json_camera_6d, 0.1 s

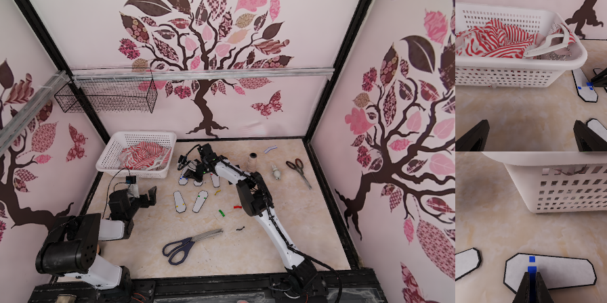R -206 120 1041, -81 35 47, 7 -74 67, 9. L -370 167 935, 8 -44 90, 100 0 -9, 94. Camera 894, 0 -66 -75
{"right": {"position": [-0.206, 0.120, 1.041], "rotation": [-0.586, -0.574, -0.572, 0.070, -0.739, 0.670], "gripper": 0.009}, "left": {"position": [-0.370, 0.167, 0.935], "rotation": [-0.040, -0.899, -0.436, 0.996, 0.001, -0.092], "gripper": 0.094}}

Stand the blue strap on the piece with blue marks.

{"right": {"position": [-0.207, 0.120, 1.042], "rotation": [-0.587, -0.576, -0.570, 0.077, -0.740, 0.668], "gripper": 0.003}, "left": {"position": [-0.370, 0.167, 0.935], "rotation": [-0.040, -0.899, -0.436, 0.996, 0.001, -0.092], "gripper": 0.094}}
